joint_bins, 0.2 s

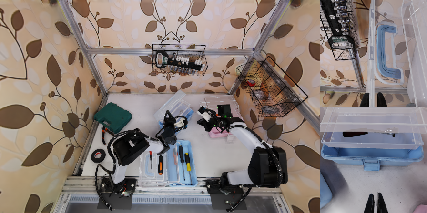R joints 4 82 55 -29 -34 -38, 344 -190 145, 44 59 -68, 79 -61 -2, 0. L joints -56 112 51 71 -60 104, 372 18 207, 99 9 9, 9 9 -99, 7. Camera -130 60 882, 64 1 -77, 1 -100 0

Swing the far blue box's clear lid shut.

128 128 128 128 128 128 0 128 128 128 129 128 128 0
